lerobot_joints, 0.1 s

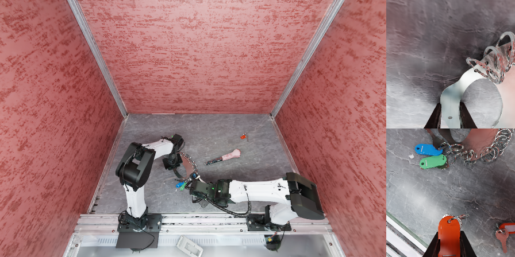R joints 77 90 55 -35 13 34, 118 14 77, 31 26 -91, 65 -76 1, 20. L joints -24 109 65 -47 3 -47, 284 166 13, -4 -3 -100, 38 -92 1, 20. Camera -121 66 883, 63 -1 -77, -1 -100 1
{"right_j1.pos": 76.5, "right_j2.pos": 90.5, "right_j3.pos": 55.4, "right_j4.pos": -34.6, "right_j5.pos": 13.5, "right_j6.pos": 33.8, "right_grip.pos": 22, "left_j1.pos": -24.2, "left_j2.pos": 108.7, "left_j3.pos": 64.9, "left_j4.pos": -47.4, "left_j5.pos": 3.1, "left_j6.pos": -47.4, "left_grip.pos": 21}

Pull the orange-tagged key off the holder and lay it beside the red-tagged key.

{"right_j1.pos": 72.4, "right_j2.pos": 88.7, "right_j3.pos": 54.8, "right_j4.pos": -35.0, "right_j5.pos": 12.1, "right_j6.pos": 30.1, "right_grip.pos": 0, "left_j1.pos": -24.3, "left_j2.pos": 108.2, "left_j3.pos": 65.0, "left_j4.pos": -48.1, "left_j5.pos": 3.1, "left_j6.pos": -47.5, "left_grip.pos": 35}
